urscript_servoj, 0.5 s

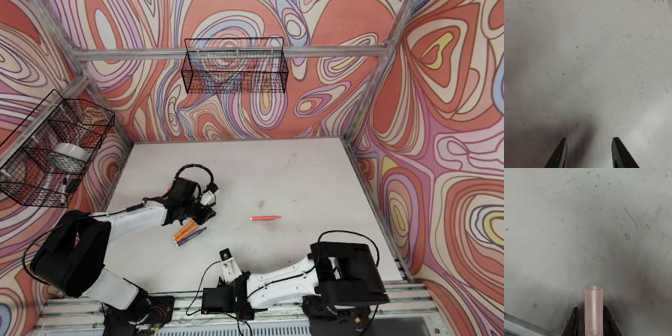R joints 91 100 51 -30 28 66, 74 13 15, 46 17 -87, 37 -93 1, 22. L joints -25 92 45 -10 13 16, 317 112 38, 38 -42 -82, -71 -71 4, 35. Camera -86 -45 792, 63 -2 -78, -4 -100 -1
servoj([1.5950, 1.7473, 0.8969, -0.5291, 0.4844, 1.1506]) # right
rq_move(194) # right
servoj([-0.4366, 1.6080, 0.7841, -0.1798, 0.2188, 0.2799]) # left
rq_move(157) # left

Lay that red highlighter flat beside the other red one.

rq_move(255) # right
servoj([-0.5538, 1.7144, 0.9474, -0.1741, 0.3528, 0.4435]) # left
rq_move(154) # left
